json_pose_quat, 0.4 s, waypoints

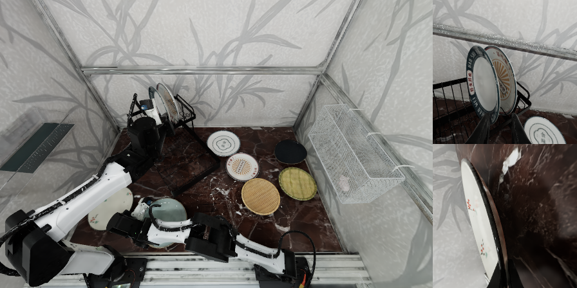R 178 336 30, 44 69 -57, -27 -50 -82, 6. L 450 141 363, 100 1 -9, 3 -99 16, 23. Camera -49 -60 795, 64 0 -77, 0 -100 0
{"right": {"position": [0.178, 0.336, 0.030], "rotation": [0.442, -0.856, 0.229, -0.141], "gripper": 0.006}, "left": {"position": [0.450, 0.141, 0.363], "rotation": [0.051, 0.735, 0.065, 0.673], "gripper": 0.023}}

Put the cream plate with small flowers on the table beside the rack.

{"right": {"position": [0.183, 0.347, 0.050], "rotation": [0.476, -0.833, 0.241, -0.145], "gripper": 0.000}, "left": {"position": [0.451, 0.145, 0.339], "rotation": [0.018, 0.759, 0.065, 0.647], "gripper": 0.024}}
